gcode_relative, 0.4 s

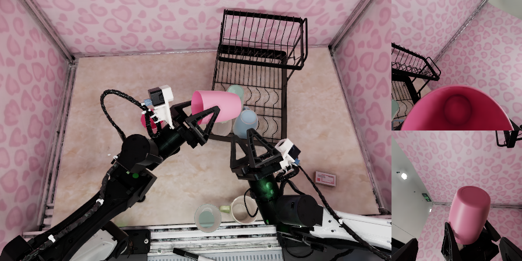R 216 -61 343, 90 33 28, 22 21 -95, 90. L 291 18 360, 59 -78 21, -67 -33 67, 77. Camera 27 52 860, 38 -1 -93, -4 -100 -1

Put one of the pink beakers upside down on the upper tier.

T1 G91 G1 X-0.2 Y0.2 Z-0.9 A0.2 B-0.1 C0.2 S90.4
T2 G91 G1 X-1.1 Y0.2 Z1.3 A-0.1 B-0.2 C-0.2 S35.8
